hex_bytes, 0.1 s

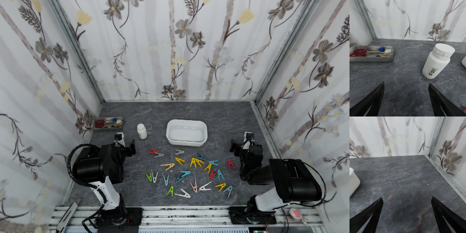R 380 809 481, 9 32 94, 100 0 -10, 94. L -281 831 494, 2 30 95, 100 -5 0, 85. Camera 891, 0 77 64, 100 0 0

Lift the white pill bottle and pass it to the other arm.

8008008008008008000007DD82E8367377F18521B0
